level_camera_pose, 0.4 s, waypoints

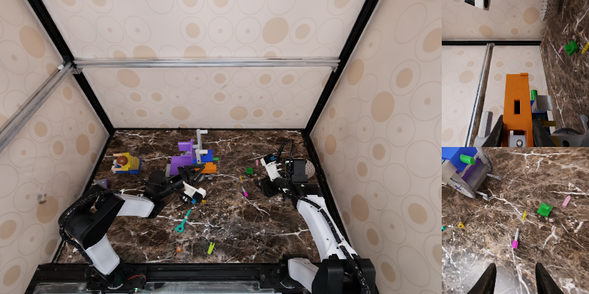R 170 725 417, -45 70 55, 86 18 49, 44. L -73 705 461, 83 0 56, 0 100 0, 27. Camera 888, 1 77 64, 100 -1 0
R542681354455570555586518549044 L482676365583500556500600500027

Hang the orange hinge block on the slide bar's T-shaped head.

R519684359416550519536527589044 L482676365583500555500600500021
